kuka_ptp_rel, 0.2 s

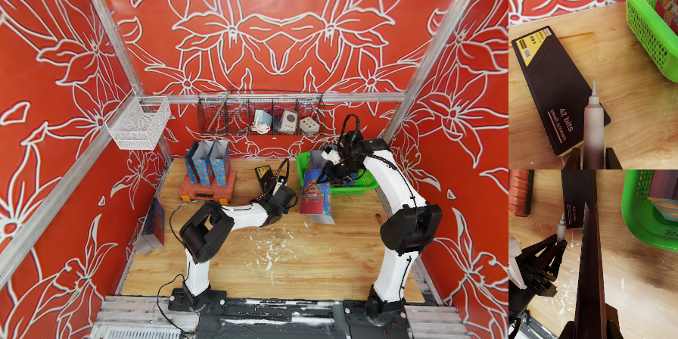R joints 12 112 116 -80 -29 4, 390 -140 229, 13 52 -84, 21 -85 -49, 25. L joints -46 107 65 0 -28 -18, 396 19 101, 79 -13 -60, -21 -97 -7, 17. Camera -151 72 881, 67 6 -74, 7 -100 -2

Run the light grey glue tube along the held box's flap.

R: GRIP(21.2)
L: PTP_REL {A1 1.95, A2 3.64, A3 6.71, A4 -5.67, A5 0.08, A6 -3.77}
L: GRIP(11.8)
